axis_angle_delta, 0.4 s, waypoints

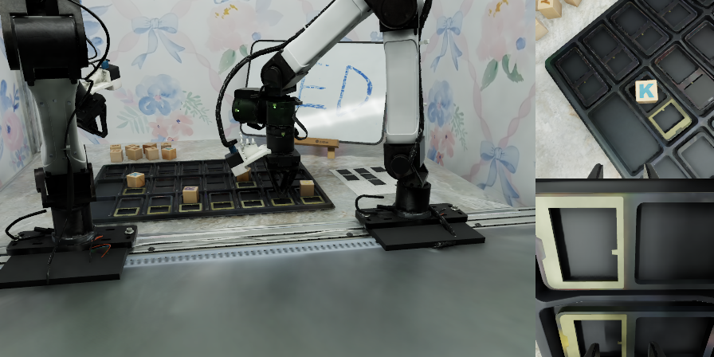R 154 -80 30, 0 0 -100, 100 0 0, 32. L 247 299 155, 54 -28 -79, -62 -77 -15, 27. Camera -756 90 373, 93 -15 -32, -16 -99 0

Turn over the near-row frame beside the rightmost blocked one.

right position: 0.2 0.0 -1.4; rotation: 0.34 -0.68 -0.65 0.5; gripper: 3.3
left position: 0.0 0.0 0.0; gripper: 2.7
